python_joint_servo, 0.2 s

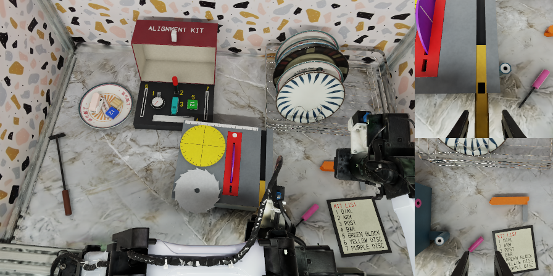R joints 5 72 76 -70 2 5, 273 -290 223, 42 0 -91, 0 -100 0, 27. L joints -85 121 112 -74 -39 -81, 143 -115 155, 64 -3 -77, -4 -100 1, 36. Camera -7 22 887, 43 2 -90, 8 -100 1
right.servo_j([0.084, 1.257, 1.319, -1.224, 0.029, 0.080])
right.gripper.move(0.027)
left.servo_j([-1.488, 2.119, 1.950, -1.291, -0.676, -1.415])
left.gripper.move(0.036)

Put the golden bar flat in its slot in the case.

left.servo_j([-1.458, 2.119, 1.874, -1.186, -0.677, -1.370])
left.gripper.move(0.037)
